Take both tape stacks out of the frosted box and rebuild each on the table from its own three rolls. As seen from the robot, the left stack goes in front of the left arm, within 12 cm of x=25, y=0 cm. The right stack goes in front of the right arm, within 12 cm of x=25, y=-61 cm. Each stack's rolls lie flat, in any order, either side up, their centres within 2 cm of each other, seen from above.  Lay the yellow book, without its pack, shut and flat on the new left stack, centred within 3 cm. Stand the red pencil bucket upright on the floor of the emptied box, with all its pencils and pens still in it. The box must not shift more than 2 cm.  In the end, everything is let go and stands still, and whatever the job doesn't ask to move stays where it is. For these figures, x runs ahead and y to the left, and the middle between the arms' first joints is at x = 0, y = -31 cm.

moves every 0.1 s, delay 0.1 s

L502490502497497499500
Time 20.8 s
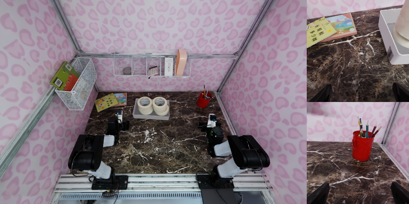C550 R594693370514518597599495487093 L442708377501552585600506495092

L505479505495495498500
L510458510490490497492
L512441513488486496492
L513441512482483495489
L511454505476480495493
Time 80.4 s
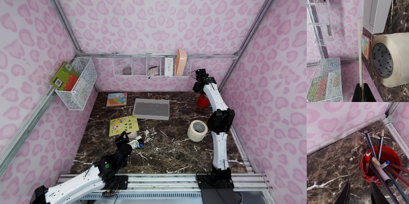C550 R590678425529581550586500450030 L455681338489522597508597479005

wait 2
R503507505502502499500 L502509498
R507515509504503498500 L503517496500502500496
R511525514505505497500 L503519496
R516529515505507495500 L501515498
R517519517508507495500 L501505500501500499516
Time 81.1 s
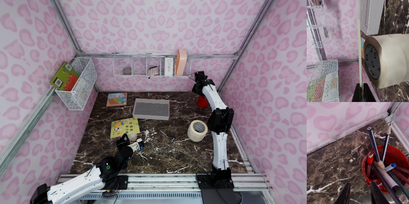C550 R591684427530581551586500449030 L456686337491523597506597477005

R517519518507506496500 L501501502501499499516
R515524515504505497500 L501500502501499499531
R514525513502504497500 L500502502500500500519
R512525510501503498500 L499504502499500501528
R511522509500502498500 L499504502499500502519
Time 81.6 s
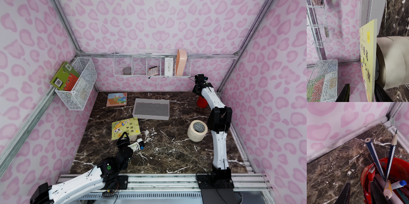C550 R595692434534577554584502445030 L456686337492521597509597479042

R508514505500502498494 L500505501499500502528
R506509502500502498494 L501507501498501502519
R502505500500501498495 L500507500498501503513
R501505500 L500506500498501503500
R501505499 L501506493495501502500
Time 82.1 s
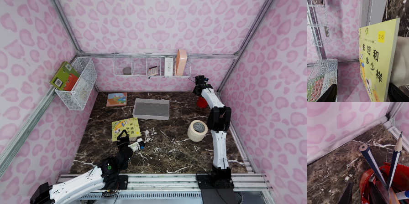C550 R598695436535576555583502444023 L456687337491521597510597480077

R502506498 L501505486491501502500
R502506498498501498495 L501503478487501502500
R502506497498501499495 L499498473485499501500
R501505498498500499480 L494491470483497502500
R500505498498500500482 L488487468482496505500
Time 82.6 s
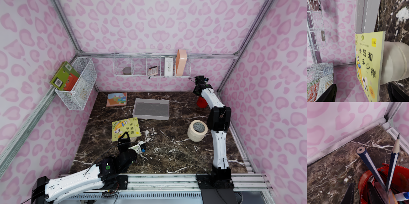C550 R599695436538575555582501443007 L461684330499533594513594468078

R499505498498499501494 L482490476486494507500
R499505498498500501494 L477490481490493507500
R499505498498500501494 L476491483491494508500
R498497497 L481491487494496508500
R499488496 L485494492496497507500
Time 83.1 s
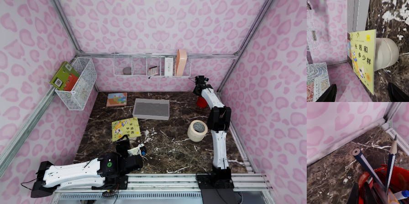C550 R599695436538575555582501443008 L461679323497544590514589457078

R494476488499498500494 L484501496497497507500
R490464481 L487501497498498507500
R489459479501497500494 L490500498498499506500
R478455476502494500494 L492499498498499506500
R468450477506492500494 L494499499498500506500
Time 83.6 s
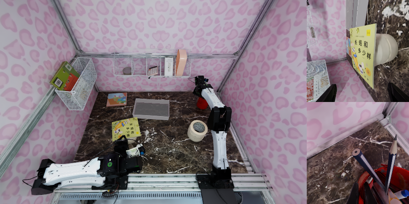C550 R597695432537578551583497444008 L458679322494546589513588455078

R460444478509490500494 L495499499499500504500
R467443488512491500494 L497500499
R468440493515491501494 L498500500
R469438494516491501494
R465438489516490500494
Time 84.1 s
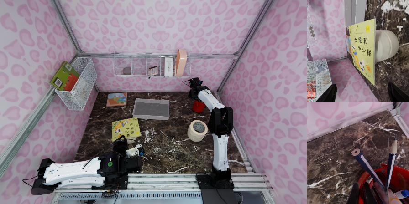C550 R584692421531580552589495454008 L457678322492546588510589455078

R472439494516492501494
R468438494517492501494
R467437493517492501494
R464439488516491501494
R472442492515492501494
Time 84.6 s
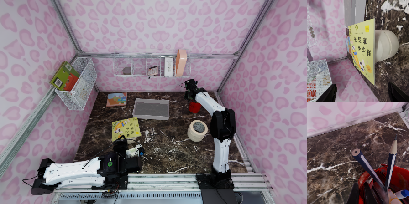C550 R572687416526578557593496463008 L457678322492546588509589454078

R472440492516492501494
R471441491516492501494
R466441486516491501494
R473443490515493501494
R471442491516493502494
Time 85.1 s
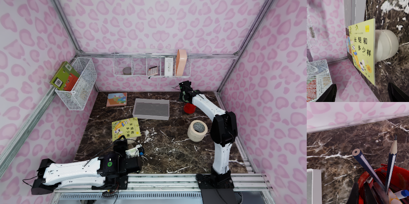C550 R559682409519576562597496475008 L457678322492546588509589454078

R471443492516493502494
R466443489515492502494
R474446492514494502494
R470447494514494503494
R469448498514493503494
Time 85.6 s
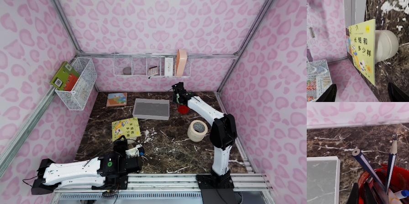C550 R545679404511574566599497487008 L457678322492546588509589454078

R463447499514492503494
R469448502514494503494
R466453504513493504494
R465463505510493503494
R460469507509492502494
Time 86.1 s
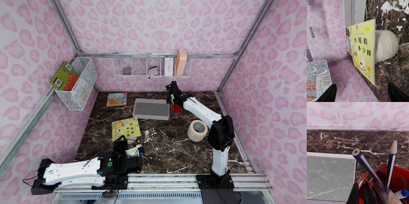C550 R532673402503571570600499497008 L457678322492546588509589454078

R466471505508493502494
R464472503508492502494
R463469502508492503494
R456467505508490504494
R464468503508492505494
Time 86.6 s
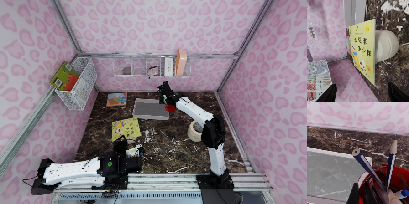C550 R518674403497571571600498507008 L457678322492546588509589454078

R462470501507491504494
R461471501506490504494
R453469504507489505494
R462470501506491505494
R468483498504492504494
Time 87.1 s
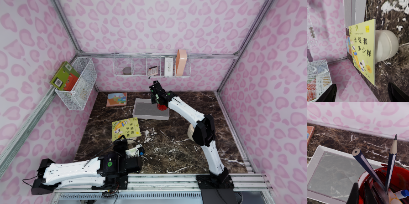C550 R501674404487570571598499520008 L457678322492546588509589454078

R472494498501492503494
R472500501501492503494
R477505502500494503494
R485504499500496503494
R490497499501497504494
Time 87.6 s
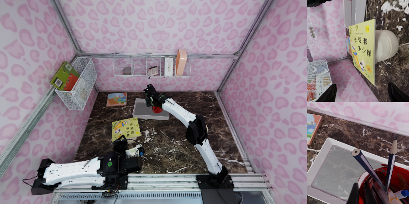C550 R494686403485575564596497526008 L457678322492546588509589454078

R492490501503498505494
R493490503503499505494
R492486504504499505494
R492485506505499506494
R492485506505500506494
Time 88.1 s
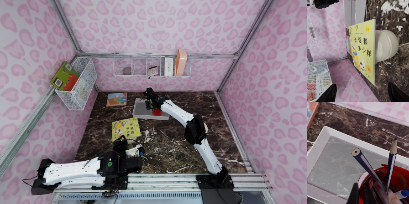C550 R494691402485578561596497527008 L457678322492546588509589454078

R492485506505500506494
R493485506505500506494
R493486506504500505494
R493486506504500505494
R493484506505500506494
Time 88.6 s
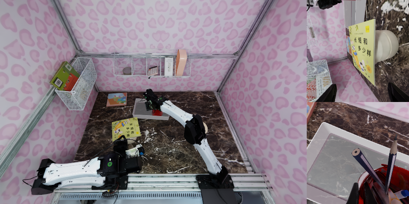C550 R494694402485579560596497528008 L457678322492546588509589454078

R493484506505500506494
R493484506504500505494
R494484505504500505494
R495484505504500505494
R495484505504500505494
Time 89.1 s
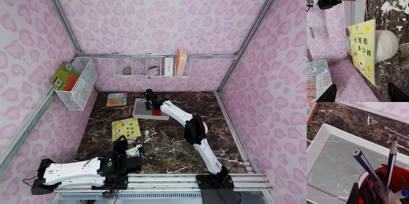C550 R493694402484578560596498528008 L457678322492546588509589454078

R496485504504500504494
R497486504503500503494
R499487503502500502494
R499488502
R499488501
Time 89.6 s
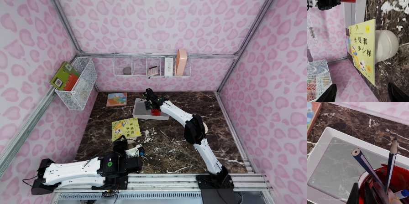C550 R492693403482577561596500528008 L457678322492546588509589454078

R499490501
R501494500
R501495500
R501496499
R501497499
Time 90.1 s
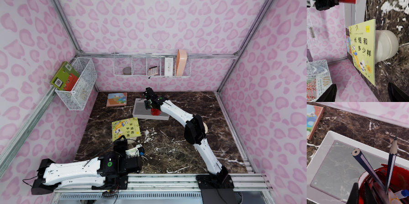C550 R492691403481576562596500528008 L457678322492546588509589454078

R501498499
R501499499
R501498499
hold
R500498500
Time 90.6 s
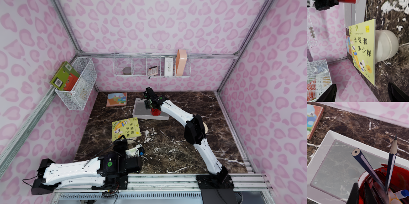C550 R492691403482576562596500528008 L457678322492546588509589454078

R500497500
R500497500
R500498500
R500498500
R500501500
R500504500
R500506500
R500509501
R501511500
R500509501
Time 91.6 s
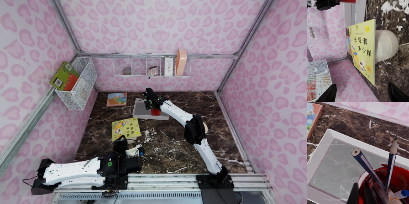C550 R492692403482577562596500528008 L457678322492546588509589454078

R500509501
R499508501
R500510500
R500513499
R501515499
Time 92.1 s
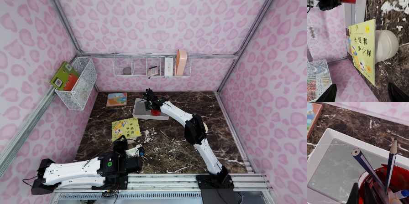C550 R492694404481575563596501528008 L457678322492546588509589454078

R501517499
R502520498
R500500500500500500494
hold
hold
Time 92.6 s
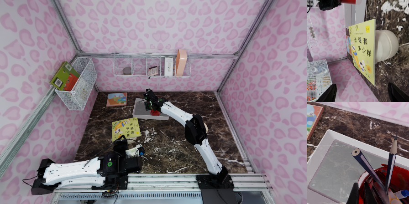C550 R492693404480575563596501528008 L457678322492546588509589454078

hold
R500503500500500500517
R500503500500500500517
R500503500500500500513
R500503500
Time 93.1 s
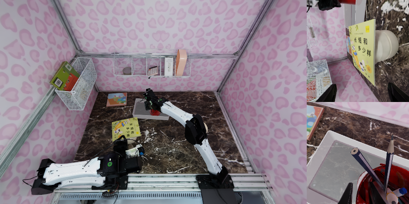C550 R492693404480574564596501528023 L457678322492546588509589454078

R500503499
R501504499
R502496494
R504488489
R508473479501500500500
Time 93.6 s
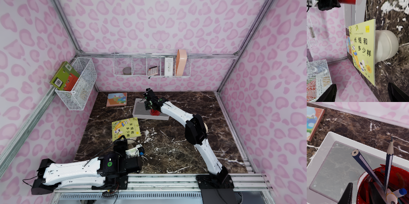C550 R492692404480574564596502528023 L457678322492546588509589454078

R511460471
R515455461502500500500
R517454457503501500500
R520473460502501499500
R518489470502501498500
